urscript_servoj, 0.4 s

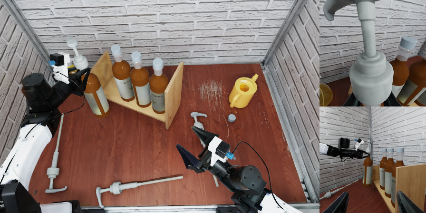R joints 48 37 9 45 -2 2, 193 -93 301, 63 72 29, 76 -65 -4, 70. L joints 5 81 60 11 31 0, 452 257 326, 89 -44 -14, -43 -90 8, 29. Camera -49 -22 892, 52 2 -86, -2 -100 -3
servoj([0.8446, 0.6444, 0.1657, 0.7807, -0.0278, 0.0357]) # right
rq_move(55) # right
servoj([0.0892, 1.4055, 1.0543, 0.1921, 0.5331, 0.0020]) # left
rq_move(172) # left

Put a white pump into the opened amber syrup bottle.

servoj([0.8339, 0.6570, 0.1655, 0.7836, -0.0452, 0.0379]) # right
rq_move(51) # right
servoj([0.0631, 1.4412, 1.1089, 0.4174, 0.5024, -0.0061]) # left
rq_move(255) # left
